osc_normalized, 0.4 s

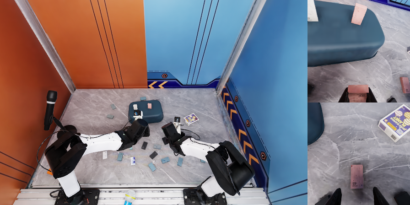R 321 -188 57, 69 -11 -71, -15 -99 0, 43. L 354 -12 98, 76 -29 -58, -13 -95 29, 23. Camera -126 -65 872, 65 0 -76, 0 -100 -1

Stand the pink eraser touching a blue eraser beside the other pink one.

[0.000, 0.000, 0.000, 0.000, 0.000, 0.000, 0.07, 0.225, -0.039, 0.078, 0.032, -0.303, 0.016, 0.74]
